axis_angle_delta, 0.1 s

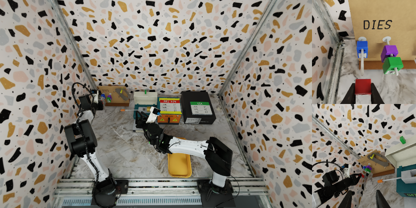R 333 139 286, 89 46 2, 34 -61 -72, 36. L 534 467 141, 84 -2 -54, -1 -100 1, 22. Camera -100 59 905, 63 -2 -78, -1 -100 2

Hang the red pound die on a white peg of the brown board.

right position: 0.0 0.0 0.0; rotation: 0.97 0.22 0.04 0.1
left position: 0.7 0.2 -0.1; rotation: 0.45 -0.57 0.69 0.3; gripper: 1.5
